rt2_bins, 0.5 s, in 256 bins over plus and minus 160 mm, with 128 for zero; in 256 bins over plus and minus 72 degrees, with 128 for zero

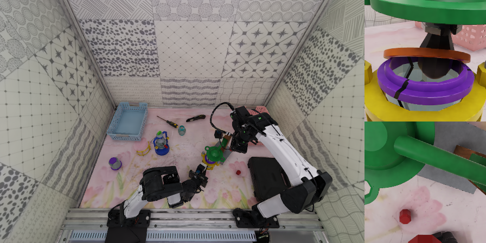R 268 -197 223, 14 5 -99, 94 -33 12, 21. L 228 -73 82, 81 -58 -6, -58 -81 3, 4. Camera -112 59 886, 63 0 -77, 1 -100 1

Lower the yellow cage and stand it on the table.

0 128 128 128 128 128 128 255 134 129 127 131 127 123 255
